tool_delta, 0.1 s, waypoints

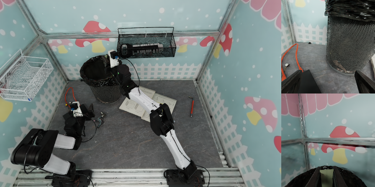R -200 492 665, -58 -31 75, 77 6 63, 17. L -356 738 487, -3 7 100, 99 -10 4, 93. Camera 882, 0 78 63, 100 0 0

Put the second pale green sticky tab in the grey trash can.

R483488513503501494495 L500500500499499500501
